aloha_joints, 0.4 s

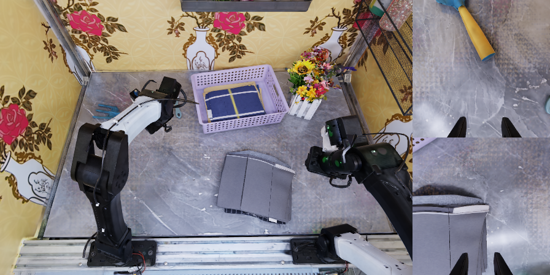R joints 11 59 54 -63 -2 25, 217 -264 161, 37 8 -92, -23 -96 -17, 27. L joints -19 113 84 -47 -27 -62, 425 241 87, 36 37 -86, 73 -69 1, 36. Camera -86 44 839, 51 0 -86, -1 -100 -1
[-0.329, 1.973, 1.474, -0.824, -0.475, -1.087, 0.39, 0.187, 1.021, 0.941, -1.105, -0.028, 0.433, 0.30]

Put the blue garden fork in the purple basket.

[-0.216, 2.166, 1.732, -0.950, -0.596, -1.235, 0.40, 0.187, 1.021, 0.942, -1.105, -0.028, 0.433, 0.31]
